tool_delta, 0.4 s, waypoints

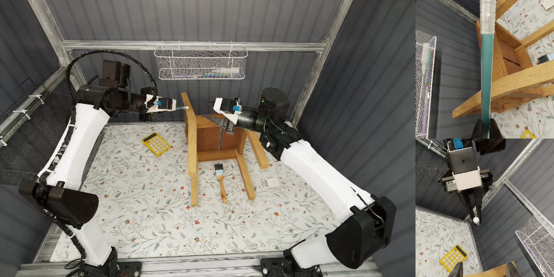R 9 372 467, -94 1 35, 27 -62 74, 38. L -125 413 527, 73 50 46, -7 72 -69, 5. Camera 805, 1 73 68, 100 -2 0

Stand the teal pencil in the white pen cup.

R500496512504504499501 L502496506501502501495
